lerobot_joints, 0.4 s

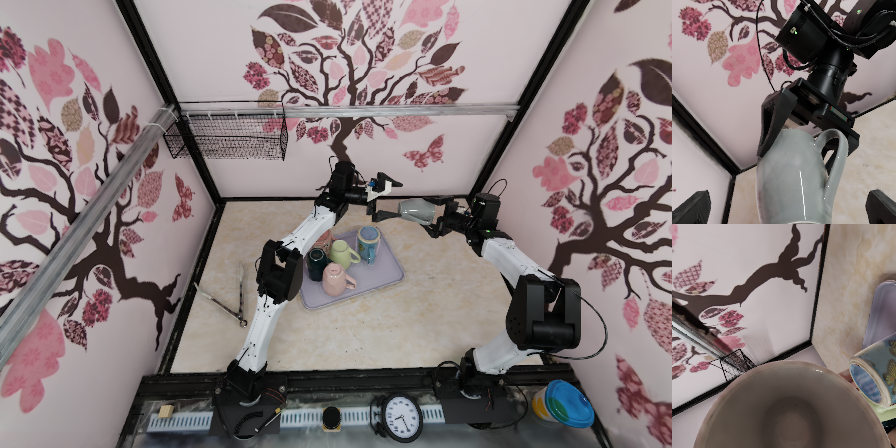R joints -7 90 63 3 -47 91, 450 -233 234, 70 65 -29, -43 7 -90, 80. L joints -30 136 127 3 66 32, 442 -132 296, -11 -99 -6, -89 13 -45, 93. Camera -138 75 877, 64 -2 -76, -3 -100 0
{"right_j1.pos": -6.8, "right_j2.pos": 90.5, "right_j3.pos": 62.5, "right_j4.pos": 3.0, "right_j5.pos": -47.1, "right_j6.pos": 91.3, "right_grip.pos": 86, "left_j1.pos": -29.9, "left_j2.pos": 136.4, "left_j3.pos": 126.9, "left_j4.pos": 3.0, "left_j5.pos": 66.4, "left_j6.pos": 32.0, "left_grip.pos": 99}

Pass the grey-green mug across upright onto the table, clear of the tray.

{"right_j1.pos": 0.0, "right_j2.pos": 85.0, "right_j3.pos": 58.8, "right_j4.pos": -7.3, "right_j5.pos": -20.9, "right_j6.pos": 61.0, "right_grip.pos": 66, "left_j1.pos": -32.6, "left_j2.pos": 134.4, "left_j3.pos": 126.8, "left_j4.pos": -14.5, "left_j5.pos": 46.7, "left_j6.pos": 14.5, "left_grip.pos": 100}
